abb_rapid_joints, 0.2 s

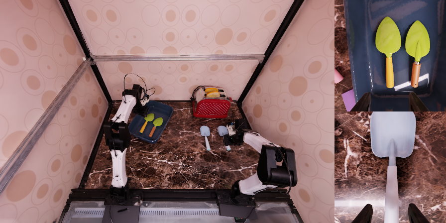R joints -3 89 49 -30 -2 -8, 321 -346 58, 34 -1 -94, -1 -100 1, 47. L joints -6 127 124 -73 5 18, 479 239 156, 22 -10 -97, -41 -91 0, 48. Camera -120 67 905, 64 0 -77, 0 -100 0
T_ROB_R: MoveAbsJ [-3.0,89.2,48.7,-29.5,-1.9,-8.1], vmax, fine, tool0;
T_ROB_R: g_MoveTo 47.5;
T_ROB_L: MoveAbsJ [-5.9,126.6,123.9,-73.2,4.5,17.5], vmax, fine, tool0;
T_ROB_L: g_MoveTo 47.6;

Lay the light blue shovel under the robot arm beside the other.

T_ROB_R: MoveAbsJ [-3.4,82.6,57.0,-44.8,-2.7,-8.5], vmax, fine, tool0;
T_ROB_R: g_MoveTo 48.4;
T_ROB_L: g_MoveTo 47.8;
